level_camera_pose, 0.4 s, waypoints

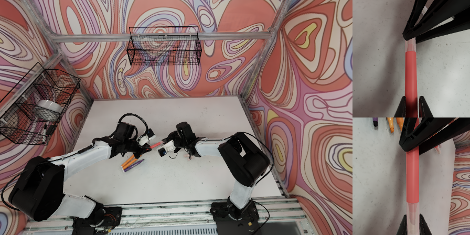R -71 721 416, -75 56 35, -31 -77 56, 15. L -152 716 372, 55 77 31, 52 -3 -85, 14. Camera 792, -1 78 63, 100 1 0
R482680354425556535469423556015 L462679343555577531552497415014

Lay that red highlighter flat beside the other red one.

R487676353423554533468422554030 L461678345556576535554498416000
